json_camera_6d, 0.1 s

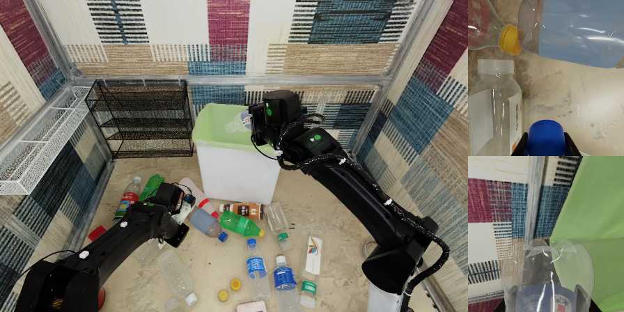R 60 -114 665, -26 -44 86, 17 85 49, 51. L -183 250 765, 5 47 88, 86 42 -28, 29. Camera 804, 1 -70 -71
{"right": {"position": [0.060, -0.114, 0.665], "rotation": [0.952, -0.268, 0.147, 0.165, 0.855, 0.492], "gripper": 0.051}, "left": {"position": [-0.183, 0.250, 0.765], "rotation": [0.501, -0.777, 0.381, 0.864, 0.422, -0.276], "gripper": 0.029}}

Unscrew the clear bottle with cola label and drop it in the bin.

{"right": {"position": [0.080, -0.147, 0.696], "rotation": [0.976, -0.201, 0.082, 0.127, 0.834, 0.537], "gripper": 0.009}, "left": {"position": [-0.176, 0.273, 0.774], "rotation": [0.523, -0.731, 0.439, 0.848, 0.392, -0.358], "gripper": 0.000}}
